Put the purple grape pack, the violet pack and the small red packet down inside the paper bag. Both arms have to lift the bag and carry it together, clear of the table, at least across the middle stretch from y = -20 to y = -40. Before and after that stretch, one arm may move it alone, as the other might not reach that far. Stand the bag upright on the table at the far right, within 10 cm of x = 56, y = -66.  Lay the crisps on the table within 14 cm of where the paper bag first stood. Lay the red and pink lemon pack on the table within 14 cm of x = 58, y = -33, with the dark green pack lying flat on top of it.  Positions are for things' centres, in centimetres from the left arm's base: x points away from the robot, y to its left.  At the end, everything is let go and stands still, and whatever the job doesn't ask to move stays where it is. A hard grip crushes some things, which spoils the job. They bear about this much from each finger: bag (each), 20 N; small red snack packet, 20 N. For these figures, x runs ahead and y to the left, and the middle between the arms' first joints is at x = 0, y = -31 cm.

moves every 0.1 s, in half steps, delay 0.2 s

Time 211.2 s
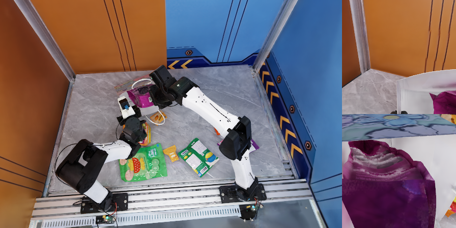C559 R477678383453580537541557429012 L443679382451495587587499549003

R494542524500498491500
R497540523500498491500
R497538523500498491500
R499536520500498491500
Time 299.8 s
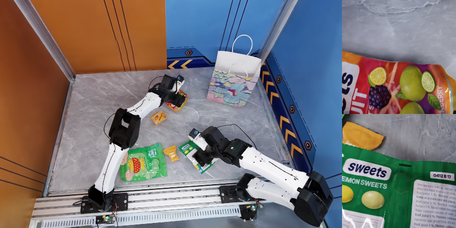C559 R531712335464588532565499576082 L508724420540576551579500439091

L499504497
L498504499
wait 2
L498480499
L499458497
L497436496
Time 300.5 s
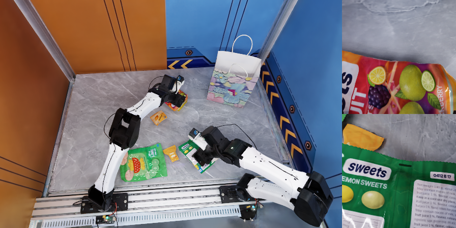C559 R530712335464587532565499576082 L508725419540576551579499439091

L498416499
L488410480503498499500
L478404461504496497500
L477408463506494497500
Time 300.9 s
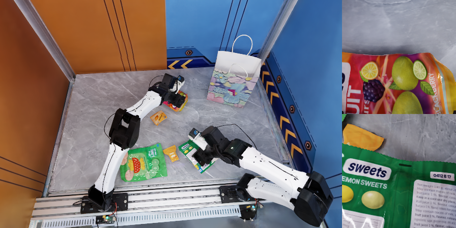C559 R530712335464587532565499576082 L508723416538580546579498438091

L472404455508492498500
L471406457512490495500
L463412446511488497500
L474406472517488493500
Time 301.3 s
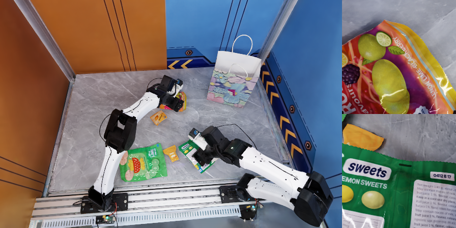C559 R530712335464587532565499576082 L503723404535585539579496439091

L477400479520488493500
L475404475520488493500
L466412457516486495500
L477412476519488494500
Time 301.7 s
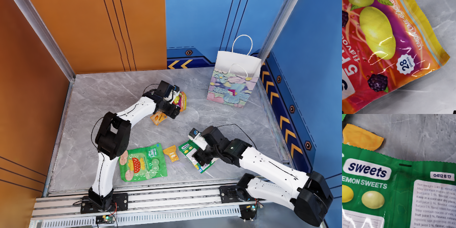C559 R530712335464587532565499576082 L498721393531588536581495441091

L478412477519488494500
L473418470516488495500
L462426452514486496500
L471426469514488494500
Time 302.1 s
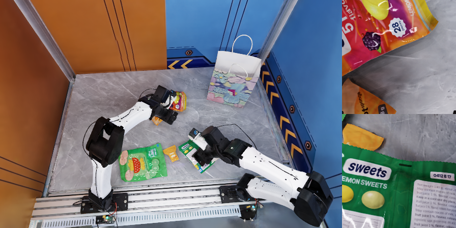C559 R530712335464587532565499576082 L494718383529589535582496443091

L471426469514488494500
L470430463514486496500
L460438447510486498500
L470438463513488498500
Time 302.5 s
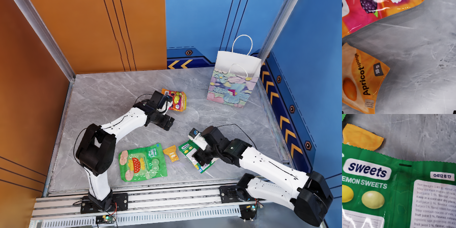C559 R530712335464587532565499576082 L489716373526591533584496446091

L469438465513488498495
L467442460510486498495
L459446442507486499495
L467444460510488498495
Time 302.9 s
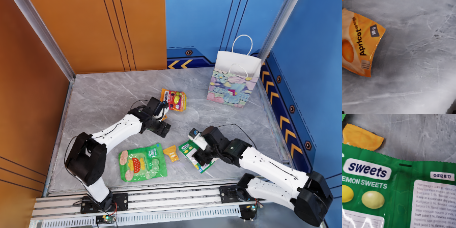C559 R530712335464587532565499576082 L484714363523592531585496448087

L467446460510488498495
L465450456509486500495
L458456439506486501495
L465454456509488500495
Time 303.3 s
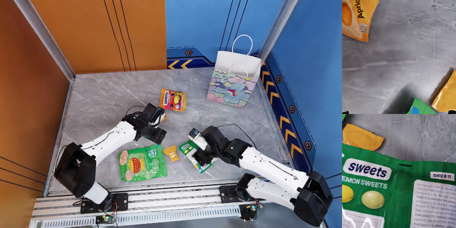C559 R530712335464587532565499576082 L479711352520594529587496451081

L464454458510486498495
L461458454507486499495
L454462437506486501495
L465462456507486499495
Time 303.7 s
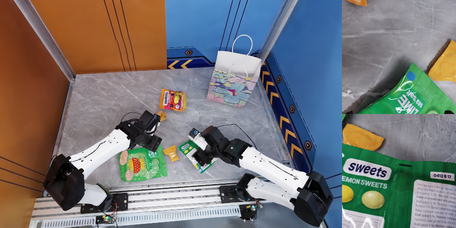C559 R530712335464587532565499576082 L475709342517595526588497453074

L464464453506486501495
L461466450506484501495
L454468434504486502495
L459468453506486501495
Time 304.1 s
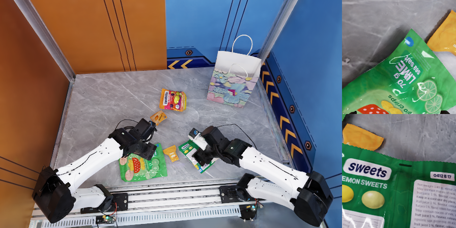C559 R530712335464587532565499576082 L470708331514596524590498455068

L463482460506486501495
L466498466505486503495
L469502470506488501495
L480504491510488498495
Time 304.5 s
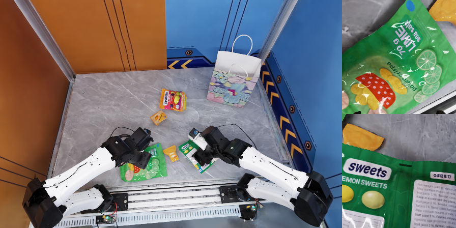C559 R530712335464587532565499576082 L465708321511597520591499458061

L492504511512488495495
L499508522514490494495
L505504530515492492495
L508500532516494491495
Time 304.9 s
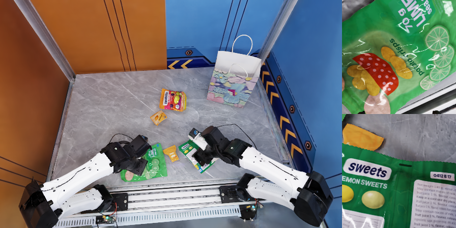C559 R530712335464587532565499576082 L462712317508598518592500460054

L510498532518494492500
L510498532515494492500
L508498532515494492500
L508496532515494492500
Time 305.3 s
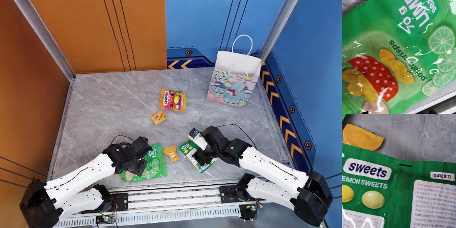C559 R530712335464587532565499576082 L463715317508598518592500460050

L505490530515494492500
L505484530515494492500
L505482528515494492500
L504482527515496492500
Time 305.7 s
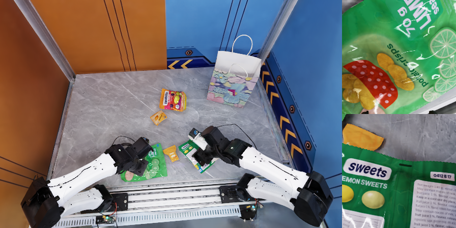C559 R530712335464587532565499576082 L463717318508598518592500460050

L502482526515496492500
L502482522514496494500
L500484516511498497500
L502490510508498498500
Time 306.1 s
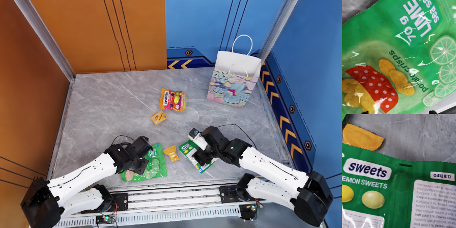C559 R530712335464587532565499576082 L463716320510597522592499462050

L502494505
L501496503
hold
hold
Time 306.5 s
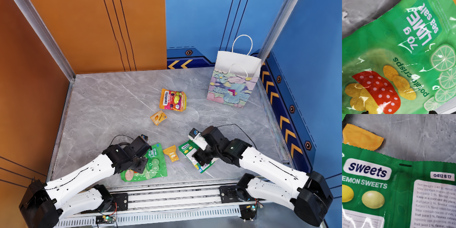C559 R530712335464587532565499576082 L463715321511596525593500462050

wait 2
R491500529500504500500 L503516504
R481498556502506501500 L502532508
R472494582503510504500 L503546511
R470486568505506507500 L503540511
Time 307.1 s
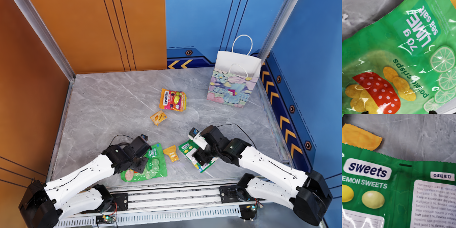C559 R530713338466589532567499575082 L464716322511596526593500462050

R467482571507504508500 L507536513
R466484572507504508500 L510532515
R464488585505506507500 L509538514
R470490565505504507500 L508532511
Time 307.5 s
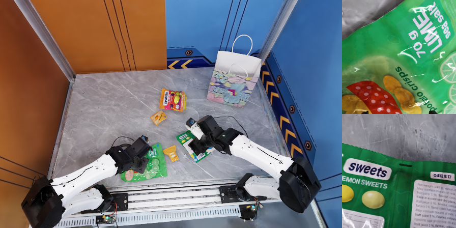C559 R527712350468588534570498571082 L464722323510596526593500464050

R470488565505504507500 L508532511
R468488569503504506500 L510534512
R464488585504506505500 L509540509
R470490568504506505500 L508534506
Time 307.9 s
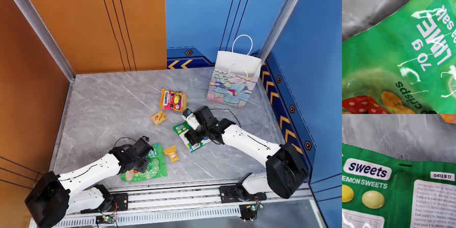C559 R523711361468587537573498568082 L464726325510596526593500464050

R474490565504506505500 L506520506
R475492568504508505500 L507508504
R472494582503510504500 L504506500
R478496566503508504500 L502508496
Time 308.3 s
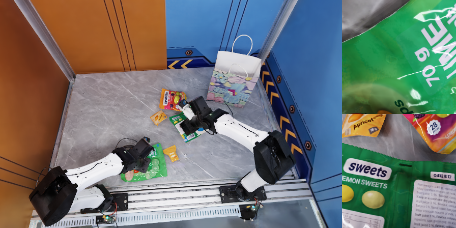C559 R518710373468586539576498566082 L465730326510596527593500464050

R479496564503508504500 L502508496496504500500
R479494568501510503500 L500508496
R474494582501512503500 L500506496
R482500563499512502500 L500504496
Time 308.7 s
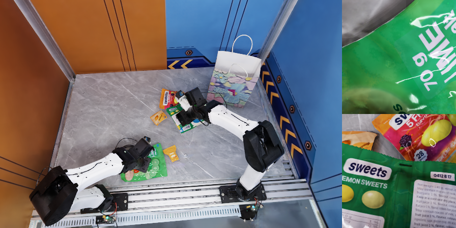C559 R514709384468585542577498563082 L465730326511596526593500463050

R485504558497512501500 L499502497497500501495
R486506560496512500500 L499502497499500502495
R480502575497514501500 L498500499499500502495
R488504560497512501500 L500498500500500500495
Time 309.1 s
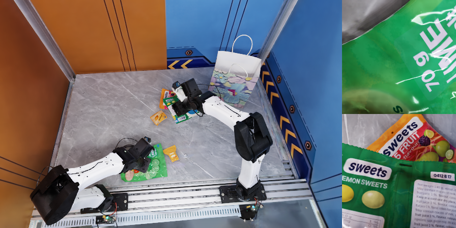C559 R509708396468584544580498560082 L465731326511596525593499462046

R490506556498512499500 L500498500500500500495
R488508560496514498500 L499498502500500500495
R480506575496514498500 L497498501500500500495
R488508557496512500500 L500498500500500500495
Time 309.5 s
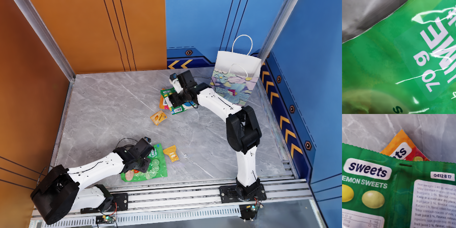C559 R506706408470583547583498556082 L465731326511596525593499462039

R495528547494512499500 L500498500500500500495
R498546542492512498500 L500498500500500500495
R496564532495510497500 L500498500500500500495
R500578516495508497500 L502498501500500500495
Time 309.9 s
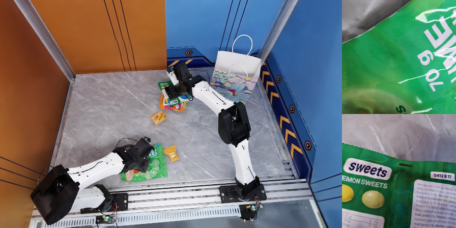C559 R502707418471582549585499553082 L465731326511596525593499462033

R504560500495506497500 L502470501502500501495
R502536501 L500448500502500501495
R500522504 L503430504503500499495
R501518503 L503442506504498497495
